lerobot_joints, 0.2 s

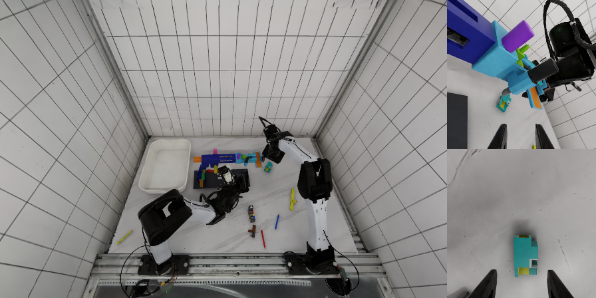R joints 13 131 114 -59 10 46, 495 -210 85, 27 -12 -96, -54 -84 -5, 45. L joints -54 102 41 55 -26 -51, 333 -36 179, 87 -48 -10, -25 -61 75, 22. Camera -120 61 893, 65 0 -76, 0 -100 0
{"right_j1.pos": 13.3, "right_j2.pos": 130.9, "right_j3.pos": 114.3, "right_j4.pos": -59.4, "right_j5.pos": 10.0, "right_j6.pos": 46.2, "right_grip.pos": 48, "left_j1.pos": -53.6, "left_j2.pos": 101.6, "left_j3.pos": 40.6, "left_j4.pos": 55.1, "left_j5.pos": -25.8, "left_j6.pos": -51.4, "left_grip.pos": 23}

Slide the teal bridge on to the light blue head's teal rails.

{"right_j1.pos": 12.5, "right_j2.pos": 137.6, "right_j3.pos": 120.8, "right_j4.pos": -65.5, "right_j5.pos": 7.1, "right_j6.pos": 44.9, "right_grip.pos": 62, "left_j1.pos": -53.6, "left_j2.pos": 101.6, "left_j3.pos": 40.6, "left_j4.pos": 55.1, "left_j5.pos": -25.8, "left_j6.pos": -51.4, "left_grip.pos": 23}
